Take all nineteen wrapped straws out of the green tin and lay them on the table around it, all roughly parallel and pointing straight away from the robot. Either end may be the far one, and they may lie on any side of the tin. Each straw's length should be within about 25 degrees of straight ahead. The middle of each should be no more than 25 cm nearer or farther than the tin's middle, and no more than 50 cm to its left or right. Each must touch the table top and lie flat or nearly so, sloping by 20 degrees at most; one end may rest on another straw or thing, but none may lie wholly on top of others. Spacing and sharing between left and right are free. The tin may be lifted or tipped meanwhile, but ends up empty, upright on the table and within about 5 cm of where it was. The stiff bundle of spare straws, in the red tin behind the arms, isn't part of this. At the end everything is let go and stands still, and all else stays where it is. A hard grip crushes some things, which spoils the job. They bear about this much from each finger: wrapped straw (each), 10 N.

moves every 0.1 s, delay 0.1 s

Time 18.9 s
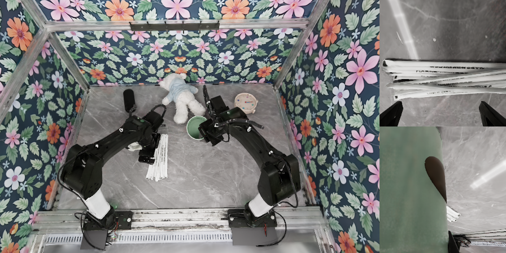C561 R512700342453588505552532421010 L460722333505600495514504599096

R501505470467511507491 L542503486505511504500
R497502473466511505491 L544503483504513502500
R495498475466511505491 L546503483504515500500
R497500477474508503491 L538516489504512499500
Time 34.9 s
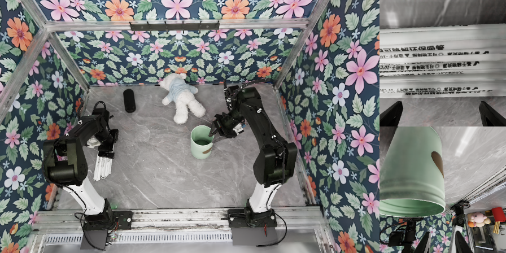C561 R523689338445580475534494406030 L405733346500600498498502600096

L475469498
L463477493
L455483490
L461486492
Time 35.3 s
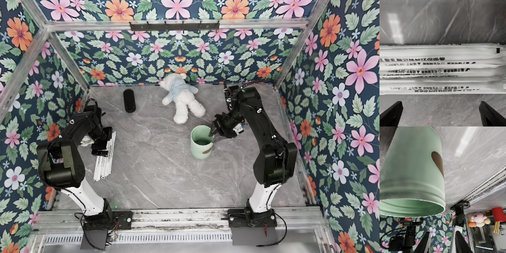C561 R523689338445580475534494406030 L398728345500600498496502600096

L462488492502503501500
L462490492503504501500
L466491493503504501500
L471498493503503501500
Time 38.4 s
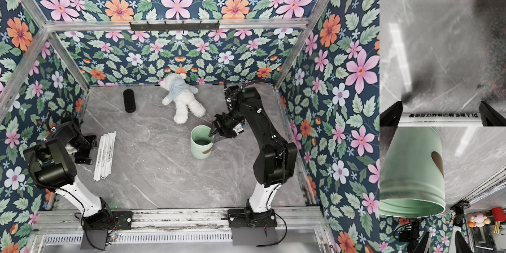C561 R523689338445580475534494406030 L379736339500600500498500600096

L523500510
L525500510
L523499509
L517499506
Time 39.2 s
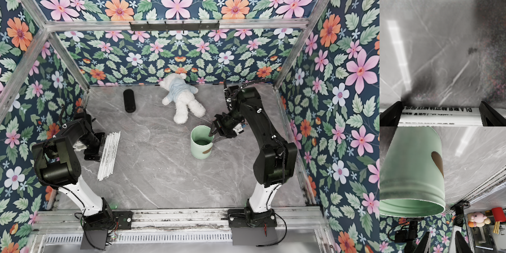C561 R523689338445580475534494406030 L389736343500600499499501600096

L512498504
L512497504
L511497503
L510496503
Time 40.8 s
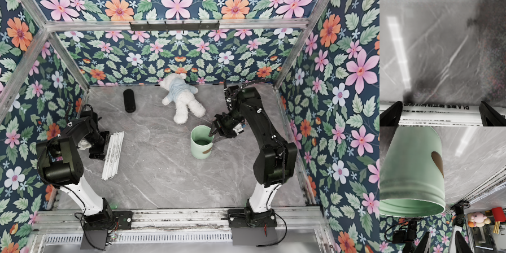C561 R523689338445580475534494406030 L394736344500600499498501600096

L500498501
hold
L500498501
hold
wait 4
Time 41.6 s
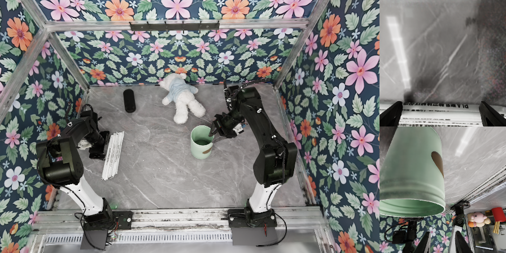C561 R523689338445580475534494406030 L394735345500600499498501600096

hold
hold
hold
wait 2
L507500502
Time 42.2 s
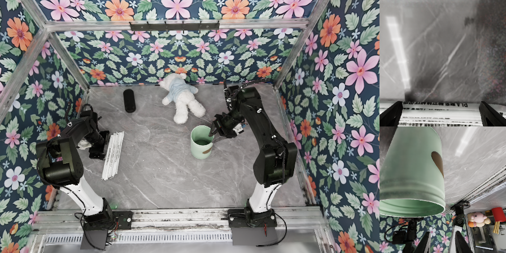C561 R523689338445580475534494406030 L394735345500600499498501600096

L515500504
L523500505
L526500505
L523500504
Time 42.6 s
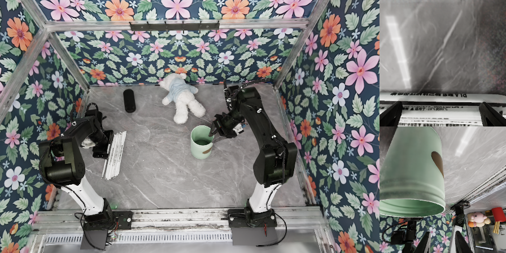C561 R523689338445580475534494406030 L400735346500600499500501600096

L519500503
L512500502
L508500501
L503500500
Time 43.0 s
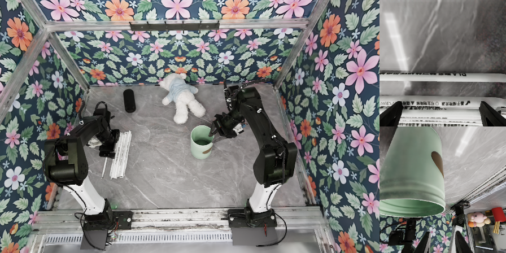C561 R523689338445580475534494406030 L406735347500600499500501600096

L501500500
hold
hold
hold
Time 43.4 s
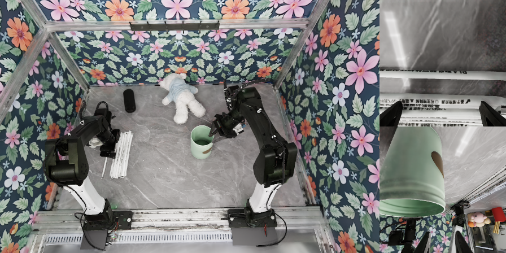C561 R523689338445580475534494406030 L407735347500600499498501600096

hold
hold
hold
hold
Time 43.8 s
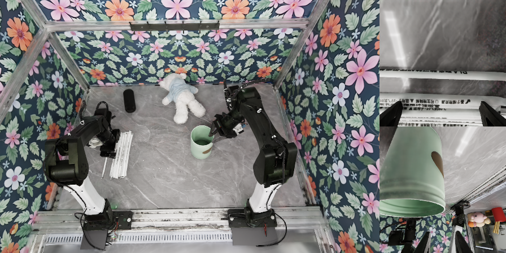C561 R523689338445580475534494406030 L407735347500600499498501600096

L511500501
L522500501
L531500501
L532500500
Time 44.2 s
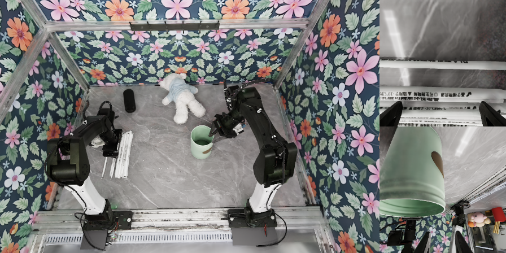C561 R523689338445580475534494406030 L411735347500600499499501600096

L531500499
L530501498
L530501497
L530500496
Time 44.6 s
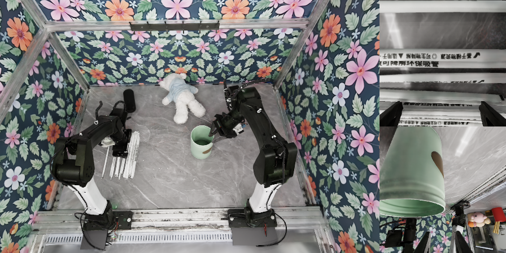C561 R523689338445580475534494406030 L422735347500600499501501600096

L530501495
L530501494500497500500
L530500493500497500500
L530501492500497500500
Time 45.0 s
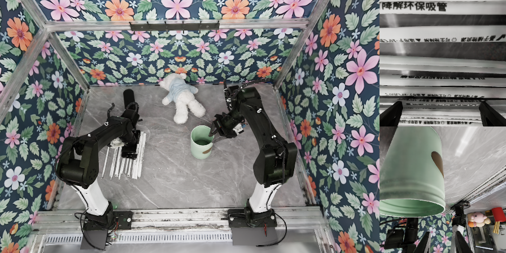C561 R523689338445580475534494406030 L433735345500600499501501600096

L529500491500497500500
L529501491500497501500
L528500490500497500500
L528501489500497500500
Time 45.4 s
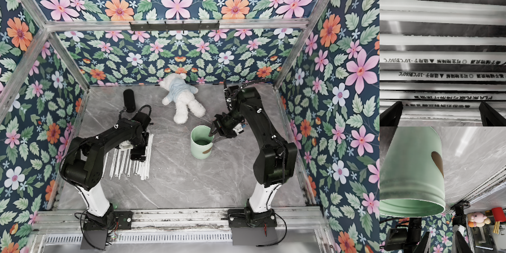C561 R523689338445580475534494406030 L444735342500600499501501600096

L525501488500499501500
L524501488500501501500
L520501489500503501500
L517501490500504501500
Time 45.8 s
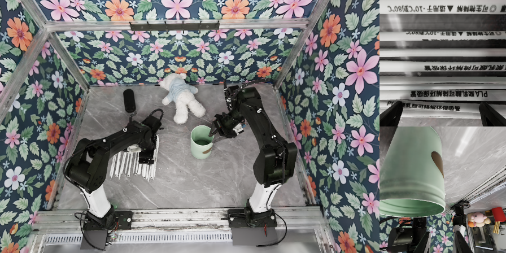C561 R523689338445580475534494406030 L453735338500600499503501600096

L512501492500504501500
L510501494500504501500
L506501496500503501500
L504501497
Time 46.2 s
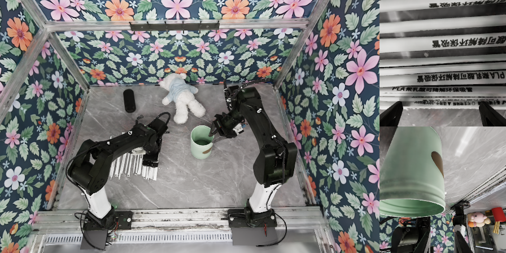C561 R523689338445580475534494406030 L458735335500600499508501600096

L501501499
hold
L499501501
L499501501
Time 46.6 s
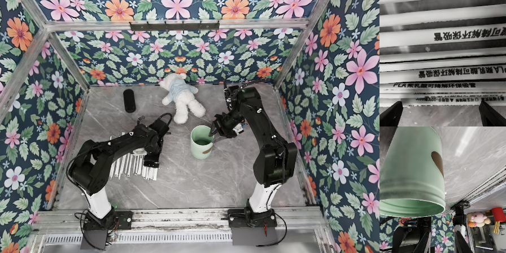C561 R523689338445580475534494406030 L460735334500600499509501600096

L498502500
L498502500
L498502499
L498502499
L498502499
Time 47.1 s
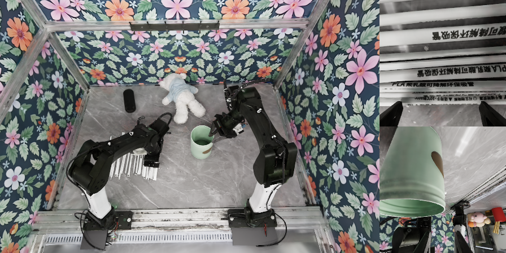C561 R523689338445580475534494406030 L460735335500600500509500600096

L498502499
L499502499
L499502499
L499502499
L506502494500503500500
L512503490500506500500
L518503485499509500500
L520503483499510500500
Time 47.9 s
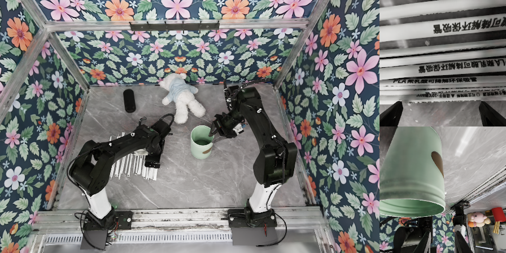C561 R523689338445580475534494406030 L461735334500600500511500599096

L516501485499508500500
L512499488499506500500
L506490493499503500500
L502481496
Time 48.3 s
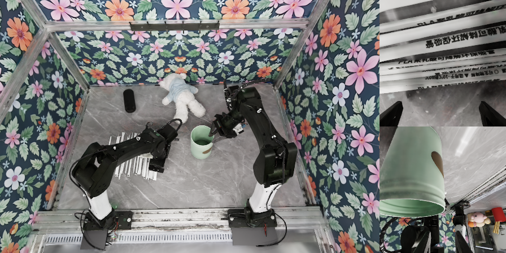C561 R523689338445580475534494406030 L467735329499600500521500598096

L493465505500498500500
L485452512501494499500
L473445517501491501500
L462446518501489503500
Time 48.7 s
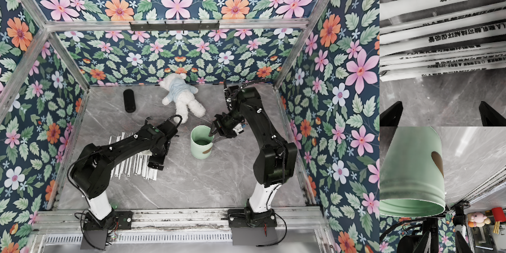C561 R523689338445580475534494406030 L467728330499600499520501598096

L456454514499490505500
L455461509498491507500
L459466507498493507500
L464468506499495506500
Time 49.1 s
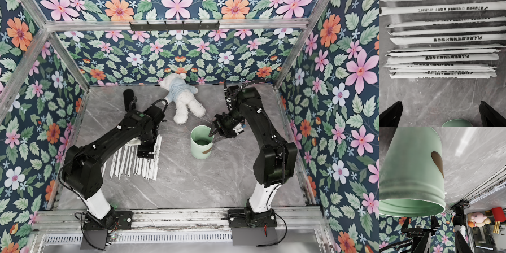C561 R523689338445580475534494406030 L455712338496600501505499600096

L470473504499496505500
L474477503499497504500
L480482502499498503500
L485486501
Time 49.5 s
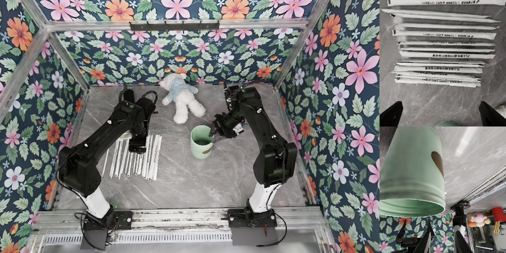C561 R523689338445580475534494406030 L446705341491600500499500600096

L490491500
L493495499
L495497499
L496497500
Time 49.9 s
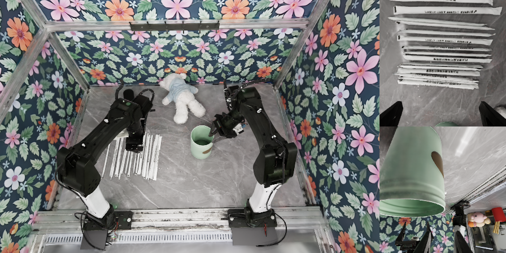C561 R523689338445580475534494406030 L444703340490599499498501600096

L496497501
L496497501
L497497501
L499497501
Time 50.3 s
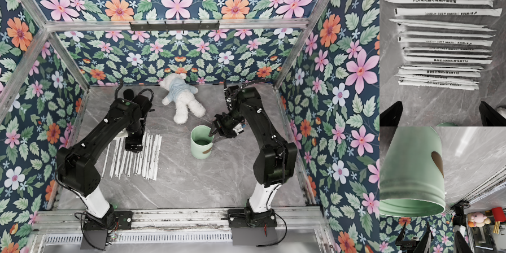C561 R523689338445580475534494406030 L443703340490599498498501600096

L500497501
L500498501
hold
hold
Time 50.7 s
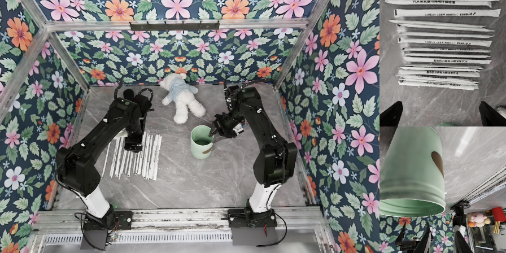C561 R523689338445580475534494406030 L443703341490599499499501600096

hold
L487497500501499502500
L475496499501500504500
L466495499501500506500
L463497496499501507500
L468500495498502507500
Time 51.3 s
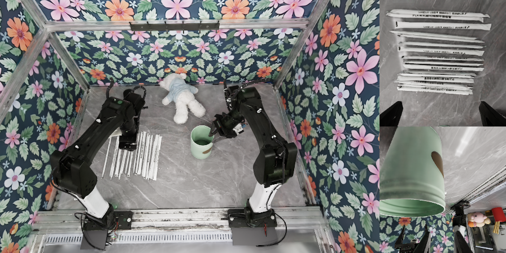C561 R523689338445580475534494406030 L437700342488599501497498600096

L472502495497502506500
L478503495497502505500
L481503495497502505500
L486503495498502504500
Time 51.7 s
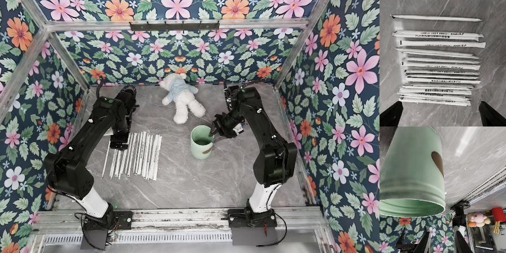C561 R523689338445580475534494406030 L428699342483598501497498600096

L489503495498502503500
L493503495498501502500
L496504496
L498505496
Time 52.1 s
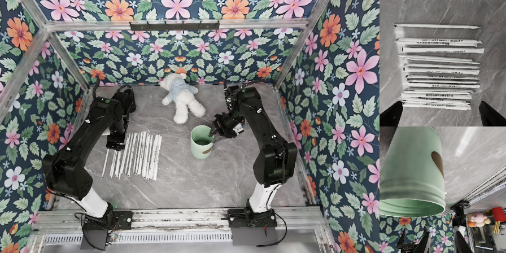C561 R523689338445580475534494406030 L425698341480598501498498600096

L498505496
L498505496
L498505496
L499504497
L499502498
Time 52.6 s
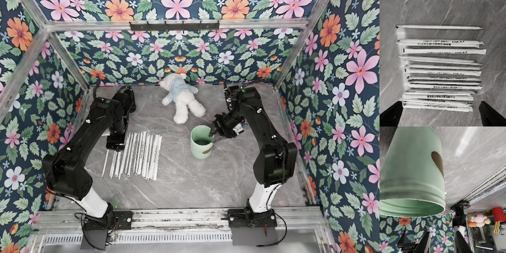C561 R523689338445580475534494406030 L424699341480598500498500600096

hold
hold
hold
hold
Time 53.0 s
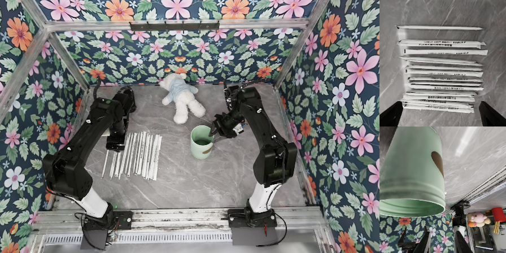C561 R523689338445580475534494406030 L424700340479598499498500600096

hold
hold
hold
hold
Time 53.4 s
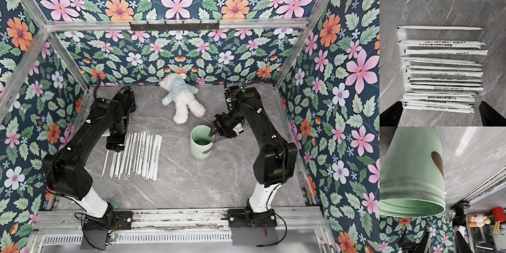C561 R523689338445580475534494406030 L424700340479598499498500600096

hold
hold
hold
hold
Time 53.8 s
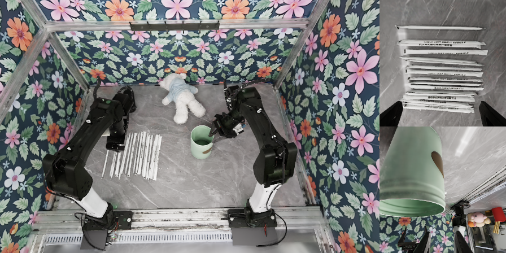C561 R523689338445580475534494406030 L424700340479598499498500600096

hold
hold
hold
hold
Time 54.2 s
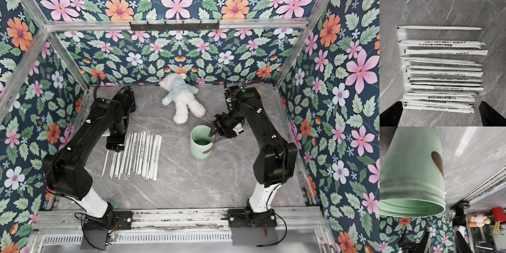C561 R523689338445580475534494406030 L424700340479598499498500600096

done
